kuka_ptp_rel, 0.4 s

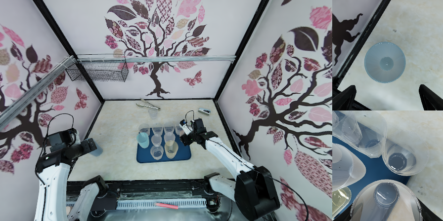R joints 16 71 41 -28 -10 -17, 286 -195 106, 47 32 -83, 57 -82 0, 72. L joints 24 45 47 -57 -1 -1, 191 400 184, 50 26 -82, 46 -89 0, 89. Camera -61 -59 800, 64 -1 -77, -2 -100 0

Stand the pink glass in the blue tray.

R: PTP_REL {A1 -0.09, A2 0.11, A3 -0.07, A4 0.21, A5 -0.04, A6 -0.07}
R: GRIP(48.7)
L: PTP_REL {A1 0.51, A2 0.10, A3 -0.01, A4 0.11, A5 0.28, A6 0.42}
L: GRIP(90.4)
